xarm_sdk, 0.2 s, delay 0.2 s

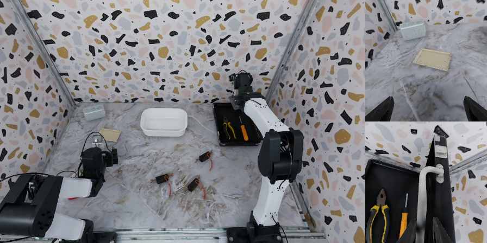R 541 -336 230, 71 -38 -60, 2 -83 55, 20. L 354 315 88, 89 21 -41, 17 -98 -13, 94. Camera -145 -12 855, 66 -4 -75, -3 -100 3
right.set_servo_cartesian([541.1, -336.1, 229.8, 137.3, -35.3, 29.8])
right.set_gripper_position(178)
left.set_servo_cartesian([354.1, 315.2, 88.1, -163.1, -64.5, -5.5])
left.set_gripper_position(850)

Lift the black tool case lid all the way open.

right.set_servo_cartesian([541.7, -335.6, 231.1, 137.1, -35.7, 29.9])
right.set_gripper_position(125)
left.set_servo_cartesian([354.3, 315.2, 88.3, -163.1, -64.5, -5.6])
